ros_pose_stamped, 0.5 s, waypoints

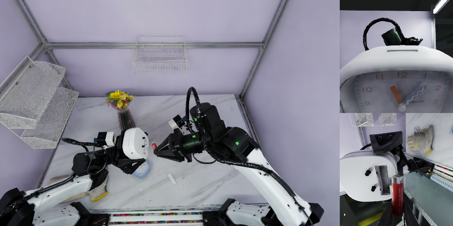R 136 -27 380, -3 90 -44, -6 -44 -90, 13. L 157 27 376, -1 -89 45, -100 1 0, 90. Camera -119 -52 889, 63 -2 -78, -2 -100 1
right_pose: {position: {x: 0.1356, y: -0.0268, z: 0.3802}, orientation: {x: -0.847, y: 0.015, z: 0.029, w: 0.530}}
right_gripper: {position: 0.0126}
left_pose: {position: {x: 0.1568, y: 0.0266, z: 0.3756}, orientation: {x: 0.370, y: -0.374, z: 0.599, w: 0.604}}
left_gripper: {position: 0.0898}

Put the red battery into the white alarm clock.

right_pose: {position: {x: 0.1384, y: -0.0210, z: 0.3941}, orientation: {x: -0.835, y: 0.009, z: 0.003, w: 0.550}}
right_gripper: {position: 0.0000}
left_pose: {position: {x: 0.1566, y: 0.0268, z: 0.3754}, orientation: {x: 0.369, y: -0.374, z: 0.599, w: 0.604}}
left_gripper: {position: 0.0487}
